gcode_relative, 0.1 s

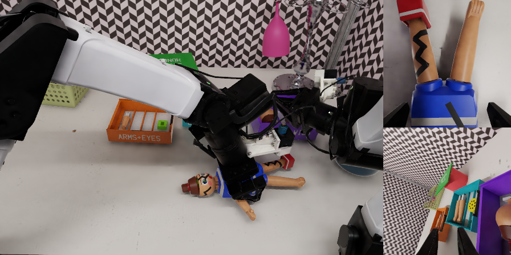R 363 -254 126, 76 65 -10, 25 -42 -87, 24. L 204 -168 32, 6 -46 -88, -99 -14 1, 90. Camera -157 -24 480, 76 -5 -65, -4 -100 3

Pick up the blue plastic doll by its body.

T1 G91 G1 X0.0 Y0.0 Z0.0 A0.0 B0.0 C0.0 S24.7
T2 G91 G1 X0.0 Y0.0 Z0.0 A0.0 B0.0 C0.0 S89.9
